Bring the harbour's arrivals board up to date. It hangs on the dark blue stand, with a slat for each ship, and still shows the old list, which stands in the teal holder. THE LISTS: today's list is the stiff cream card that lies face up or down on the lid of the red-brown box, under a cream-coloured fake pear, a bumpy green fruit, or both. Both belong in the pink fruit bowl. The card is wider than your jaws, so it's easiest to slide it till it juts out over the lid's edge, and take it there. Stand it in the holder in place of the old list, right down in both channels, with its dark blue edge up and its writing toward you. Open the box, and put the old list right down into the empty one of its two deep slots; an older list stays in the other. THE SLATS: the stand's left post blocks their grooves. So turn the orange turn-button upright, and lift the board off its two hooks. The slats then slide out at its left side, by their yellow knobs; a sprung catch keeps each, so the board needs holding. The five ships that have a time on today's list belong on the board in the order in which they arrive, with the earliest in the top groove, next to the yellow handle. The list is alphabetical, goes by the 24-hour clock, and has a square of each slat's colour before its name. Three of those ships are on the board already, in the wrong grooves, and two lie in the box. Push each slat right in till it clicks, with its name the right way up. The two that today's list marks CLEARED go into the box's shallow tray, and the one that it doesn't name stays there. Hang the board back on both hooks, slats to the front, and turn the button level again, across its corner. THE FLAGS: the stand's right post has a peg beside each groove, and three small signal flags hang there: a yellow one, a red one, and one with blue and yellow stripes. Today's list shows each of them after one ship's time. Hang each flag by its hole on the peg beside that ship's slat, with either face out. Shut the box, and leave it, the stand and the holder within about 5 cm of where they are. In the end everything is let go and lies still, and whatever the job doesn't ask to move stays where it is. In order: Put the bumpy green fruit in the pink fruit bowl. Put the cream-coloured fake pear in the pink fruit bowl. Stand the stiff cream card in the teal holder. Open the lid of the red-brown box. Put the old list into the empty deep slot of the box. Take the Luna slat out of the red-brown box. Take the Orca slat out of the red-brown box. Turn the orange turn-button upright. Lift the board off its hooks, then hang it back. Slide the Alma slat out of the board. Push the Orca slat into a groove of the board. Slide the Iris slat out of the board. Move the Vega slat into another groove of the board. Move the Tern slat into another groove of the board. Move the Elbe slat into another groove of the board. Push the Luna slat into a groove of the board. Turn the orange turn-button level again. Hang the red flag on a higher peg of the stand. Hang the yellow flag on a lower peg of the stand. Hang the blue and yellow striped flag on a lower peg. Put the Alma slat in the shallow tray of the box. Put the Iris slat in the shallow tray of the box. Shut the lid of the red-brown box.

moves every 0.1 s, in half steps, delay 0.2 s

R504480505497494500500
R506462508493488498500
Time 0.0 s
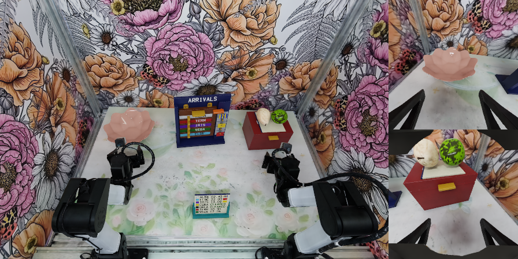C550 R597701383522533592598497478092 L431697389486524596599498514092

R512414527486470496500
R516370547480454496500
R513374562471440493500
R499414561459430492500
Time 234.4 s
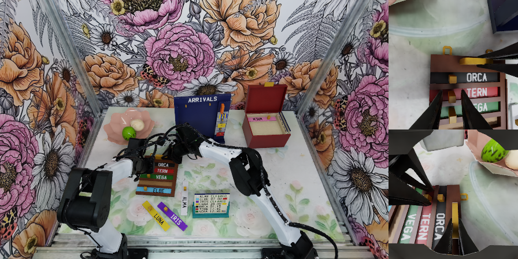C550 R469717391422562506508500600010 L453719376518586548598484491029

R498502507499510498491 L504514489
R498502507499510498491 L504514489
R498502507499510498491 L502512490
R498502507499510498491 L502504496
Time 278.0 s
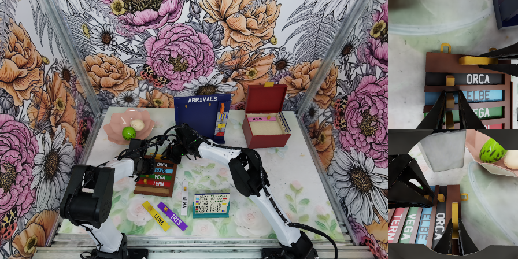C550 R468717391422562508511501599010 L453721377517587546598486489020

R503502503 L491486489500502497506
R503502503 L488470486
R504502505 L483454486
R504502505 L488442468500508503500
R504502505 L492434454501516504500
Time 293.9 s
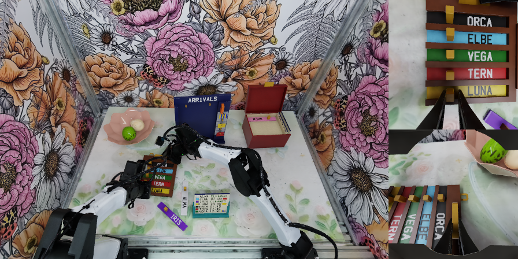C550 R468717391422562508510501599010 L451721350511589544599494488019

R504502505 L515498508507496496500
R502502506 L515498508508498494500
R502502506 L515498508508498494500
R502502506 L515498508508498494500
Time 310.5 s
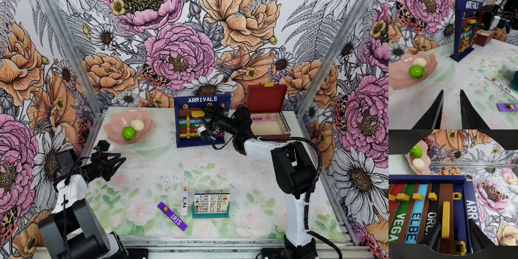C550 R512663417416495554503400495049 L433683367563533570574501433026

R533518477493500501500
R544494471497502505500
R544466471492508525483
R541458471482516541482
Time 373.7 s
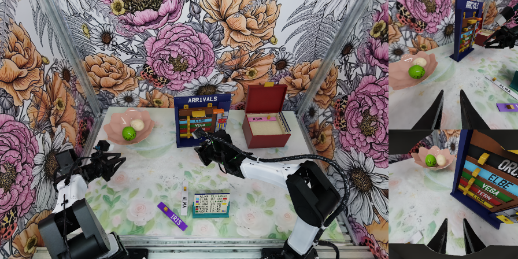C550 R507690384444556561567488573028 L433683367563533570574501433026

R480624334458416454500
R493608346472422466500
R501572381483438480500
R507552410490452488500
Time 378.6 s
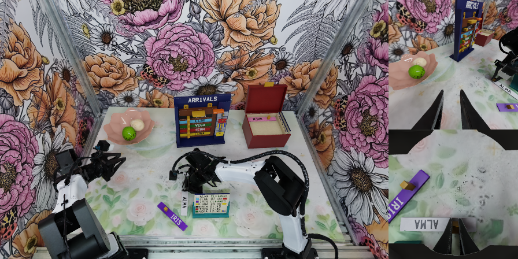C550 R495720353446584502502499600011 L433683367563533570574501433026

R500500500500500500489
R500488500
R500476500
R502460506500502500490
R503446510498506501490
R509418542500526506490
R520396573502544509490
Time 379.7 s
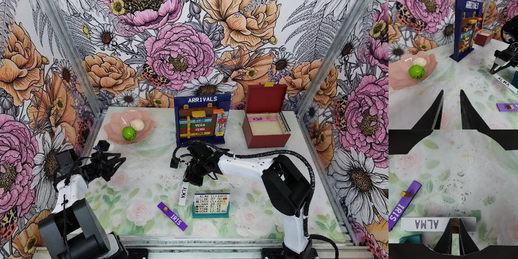C550 R496711360447584508516500599011 L433683367563533570574501433026

R663430566498570504490
R678452549496564501490
R680466539494560500490
R676466537496558498490
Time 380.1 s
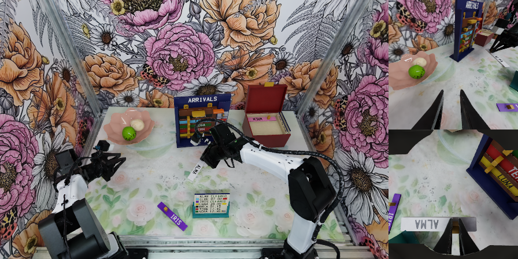C550 R518695377452581533556499583011 L433683367563533570574501433026

R673464537497556500490
R674462536497556500490
R675462533497554500490
R675464530497554500490
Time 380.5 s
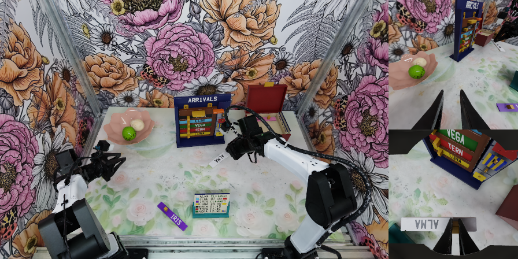C550 R545691385464582544578500562011 L433683367563533570574501433026

R669458532499554498490
R667446539503554500490
R654446555504550499490
R645460569503546500490
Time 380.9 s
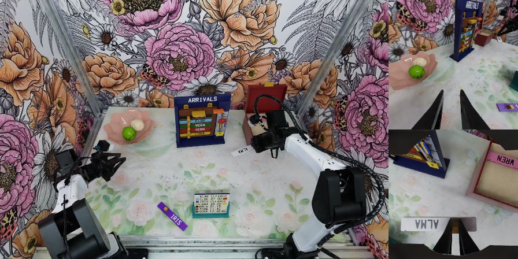C550 R573688391479584550593500538012 L433683367563533570574501433026

R611488584497536500490
R584506589496530501490
R554512598496522501490
R537510602498516501490
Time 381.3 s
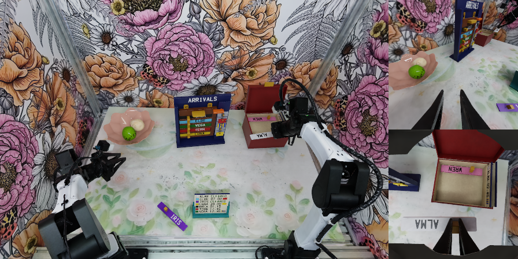C550 R593682402491583556598499517012 L433683367563533570574501433026

R526506604501512502490
R520508601501512502490
R517508572498510501490
R516506550496510501490
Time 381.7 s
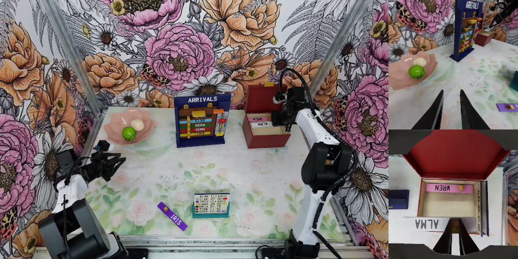C550 R599686423495583556599499510012 L433683367563533570574501433026

R510504515494508502490
R508498501496506501490
R506498492496506501490
R506496495
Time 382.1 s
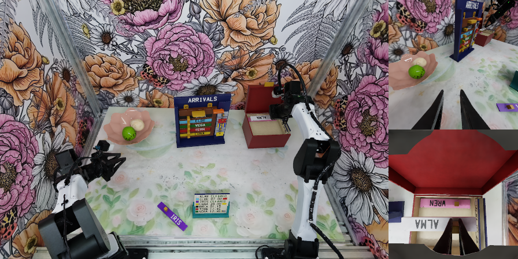C550 R600687432496583556600499508012 L433683367563533570574501433026

R507492499
R507492499
R507494502
R506498500
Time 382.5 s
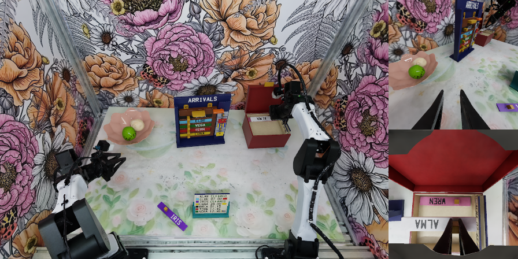C550 R600687431496584554600500507012 L433683367563533570574501433026

R506498500
hold
hold
hold
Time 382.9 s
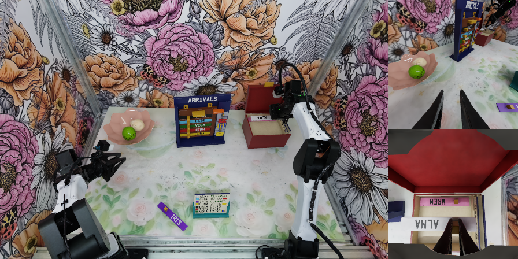C550 R600687432497584555600500506012 L433683367563533570574501433026

hold
R501512502
R501520502
R504530502
R504540502501500502490
R504544502
R505536503
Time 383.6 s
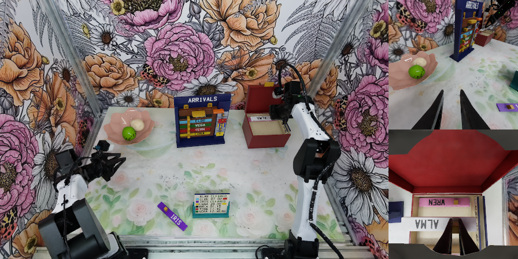C550 R600688432497584555600500506012 L433683367563533570574501433026

R505528506507502499490
R504526507507502499490
R502520506507500499490
R502508506507500499490
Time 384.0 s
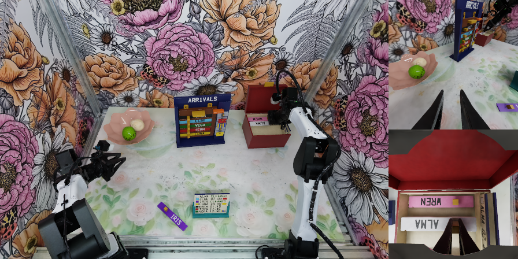C550 R601698431497585553600500505012 L433683367563533570574501433026

R502504506507500499490
R503504503506500500490
R502506499
R502504496
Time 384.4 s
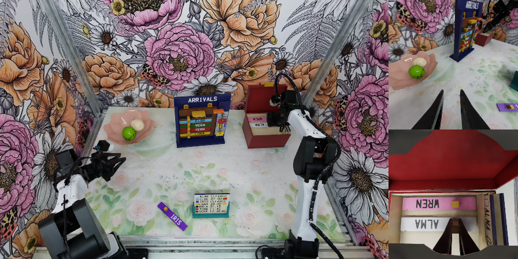C550 R601700432497584554600500505012 L433683367563533570574501433026

R502506493
R501506492
R501506492
R502506490
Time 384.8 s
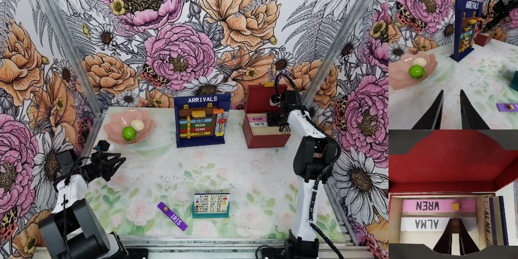C550 R601700433497583556600500505012 L433683367563533570574501433026

R502506490
R501506492
R501506492
R501506492
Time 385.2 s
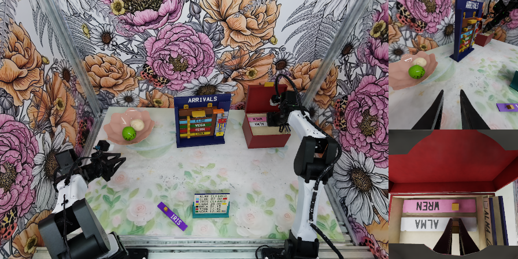C550 R601700433497582557600500505011 L433683367563533570574501433026

R501506492
R501506492
R501506492
R501506492496500498517
R501506492496500498517
R502504493497500500515
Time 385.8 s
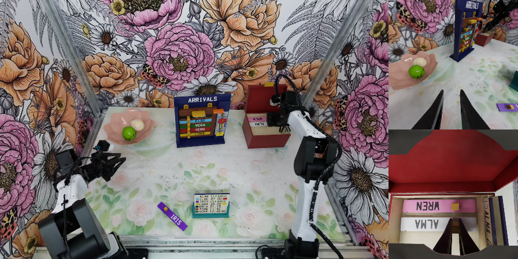C550 R601700433497582557600500505012 L433683367563533570574501433026

R496500498
R493500498
R495500497
R495484494
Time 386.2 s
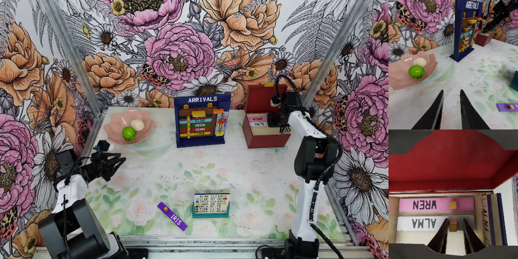C550 R602701432498583556600500504028 L433683367563533570574501433026

R496468493
R497450487
R497430484
R494420455507496499500
R490406435514494498500
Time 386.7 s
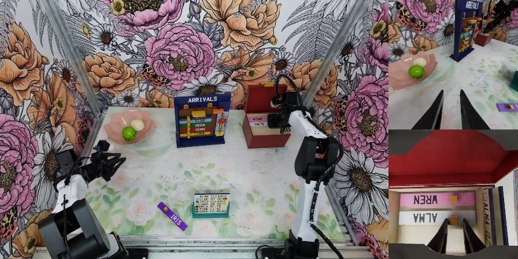C550 R601701429497586552600500504028 L433683367563533570574501433026

R480398402519492497500
R470394394524488498500
R443410402526478499500
R419426414527470501500
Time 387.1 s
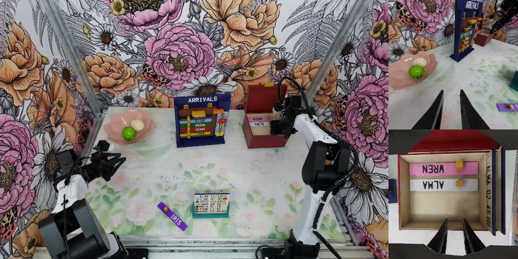C550 R600696410497589545600501506028 L433683367563533570574501433026

R377446445525458502500
R350462465525450505500
R335470485525446505500
R333476489524446506500
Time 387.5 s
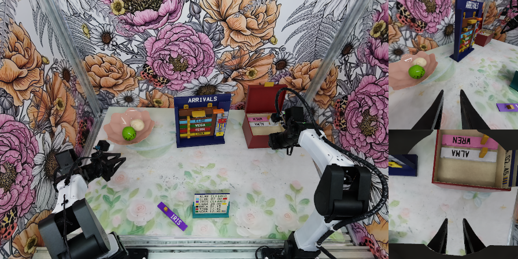C550 R591690391492589545599500517028 L433683367563533570574501433026

R333476492523446509500
R332472491525446511500
R329470490523446512500
R327470487522446513500
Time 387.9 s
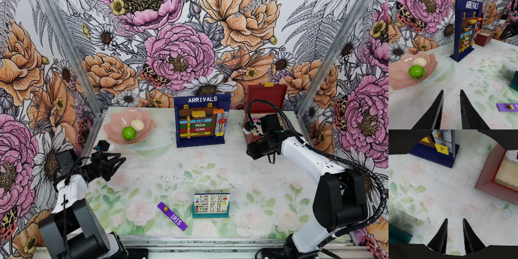C550 R565693382478589541589501545028 L433683367563533570574501433026

R324474487520446514500
R319482488519446516500
R315482492519446516500
R310476493518446519500
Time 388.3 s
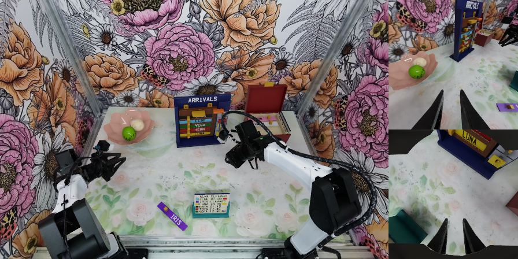C550 R539694373465588532570502572028 L433683367563533570574501433026

R309472491518446519500
R308472487517446520500
R312478476514440520500
R316486465513434518500
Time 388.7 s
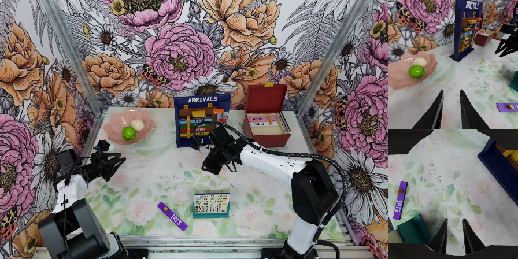C550 R513697366456587521546502589028 L433683367563533570574501433026

R345498448509424516500
R372508433507416515500
R410516422505410512500
R432520416505406512500
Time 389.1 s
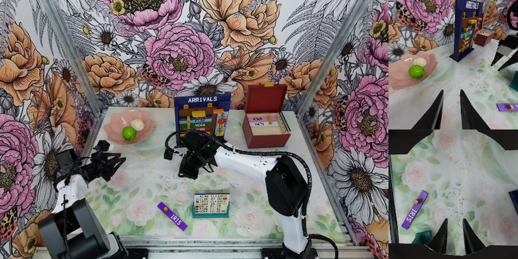C550 R490700359449586506515502599028 L433683367563533570574501433026

R446522412505404512500
R455526407505402512500
R461526407503404513500
R466526411503406513500
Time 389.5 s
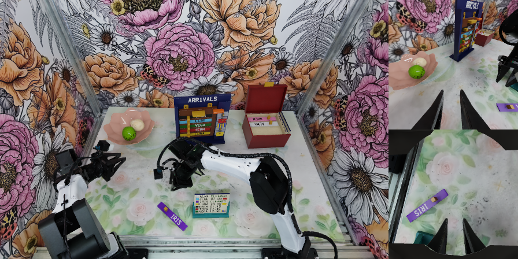C550 R483706347452586483471504596028 L433683367563533570574501433026

R470518431500424513500
R474510448500442513500
R478500471499464511500
R480492486499480511500
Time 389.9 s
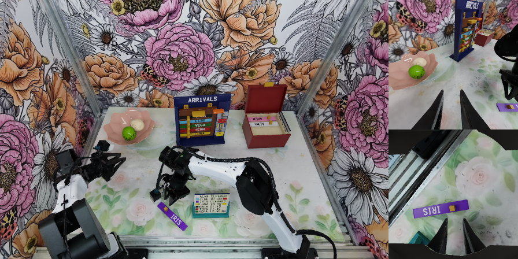C550 R480711337462586466437503578028 L433683367563533570574501433026

R476490494499490511500
R473492496499494511500
R472492498498496513500
R472492498498496513500
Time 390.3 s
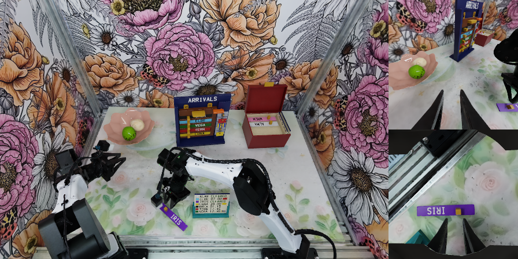C550 R480712334467586461427503569028 L433683367563533570574501433026

R475494498498496510500
R480498498499498508500
R487500500
R496500501
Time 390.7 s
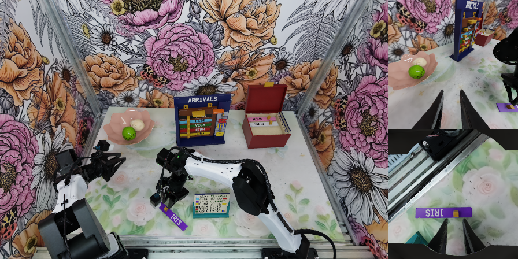C550 R478711333465584460426501567028 L433683367563533570574501433026

hold
hold
R503502500
R506504500
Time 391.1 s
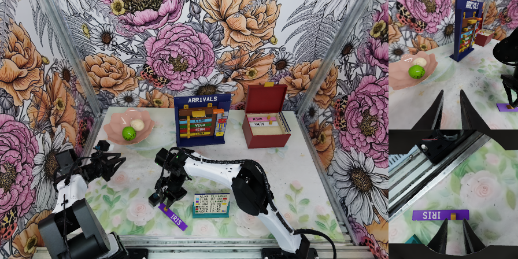C550 R476711333463584460426499567028 L433683367563533570574501433026

R504504499
R504504499
hold
hold
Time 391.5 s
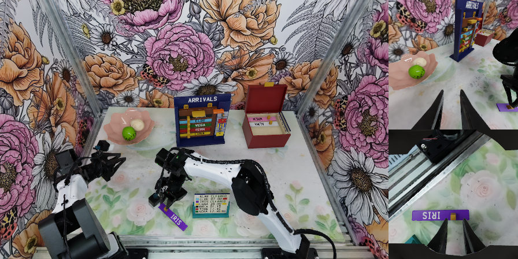C550 R477711333463584460426499567028 L433683367563533570574501433026

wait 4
R500506500
R499516498502498499500
R497528497
R496536495
R496540493
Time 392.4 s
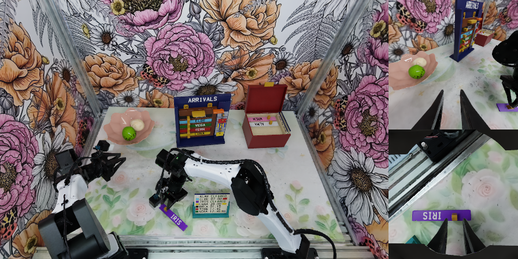C550 R477712333463584459426500567028 L433683367563533570574501433026

R494538492
R489532493
R489528493
R493524495
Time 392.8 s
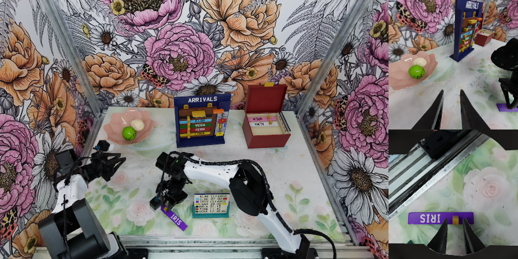C550 R477716332463584459425500566028 L433683367563533570574501433026

R496520495
R499518498
R499516498
R500516497
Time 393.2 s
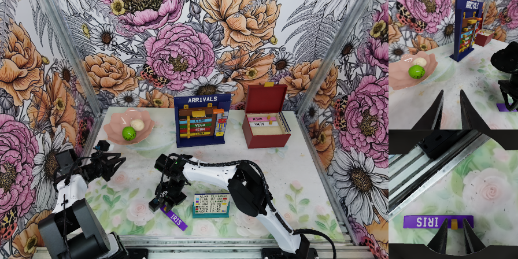C550 R476718332462583460425498566028 L433683367563533570574501433026

R500514497
R499514498
R500510500
hold
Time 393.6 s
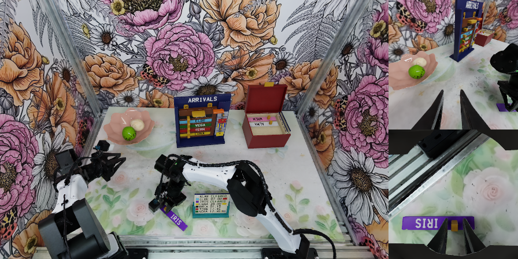C550 R476719331463584459425499566028 L433683367563533570574501433026

hold
R500496503
R498496501
R498494501
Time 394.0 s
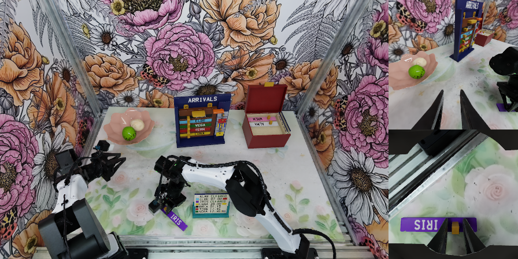C550 R476720331464584459425500566028 L433683367563533570574501433026

R498496501
R498496501
R498496501
R498496501
R498496501
R498496501501498502472
R498496501501498502472
R498496501501498502489
R498496501501498502489
R498496501501500502489
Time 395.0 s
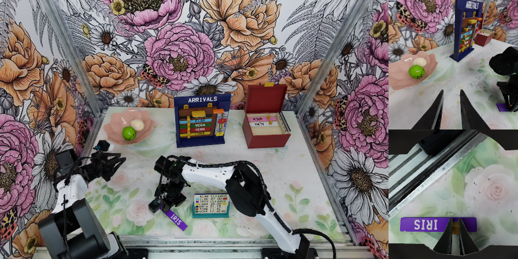C550 R476720331464584460425500566011 L433683367563533570574501433026

R498484501
R498474501
R500460506500502500490
R503448510500506500490
R510442536498530501490
R516438560498554501490
R519428584498576504490
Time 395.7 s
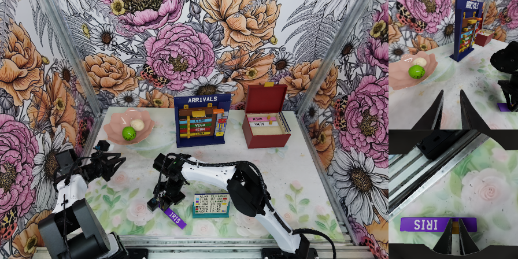C550 R475717332463584460426499567012 L433683367563533570574501433026

R516420605501590507490
R511420612501594510490
R509426610499598508490
R524430608499598508490
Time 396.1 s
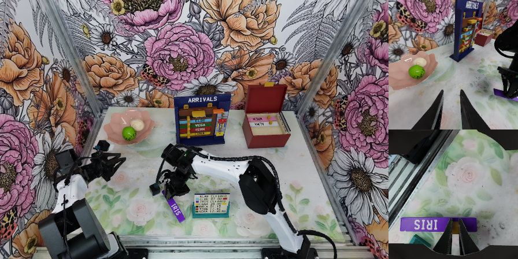C550 R479709342454584473451501587011 L433683367563533570574501433026

R542432608499600508490
R581434605499598508490
R611434606502596509490
R636440595505586509490
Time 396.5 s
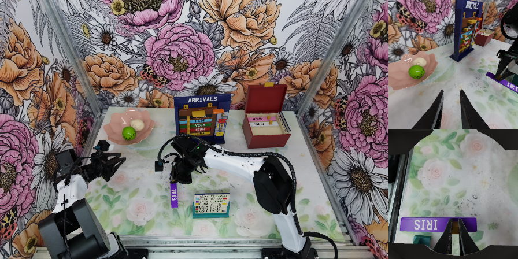C550 R484702355446584496495502600012 L433683367563533570574501433026

R648446584506576508490
R653454575508568506490
R655460568508562506490
R655462565508560506490
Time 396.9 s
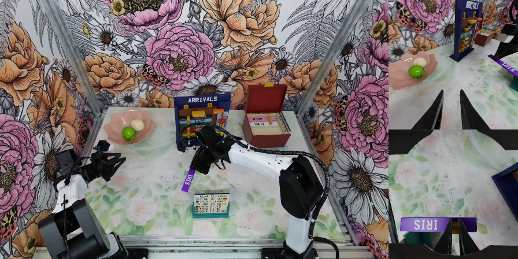C550 R506695367450585518537502593012 L433683367563533570574501433026

R657464561508558504490
R657462561508558504490
R659464557507558502490
R662468552506556500490
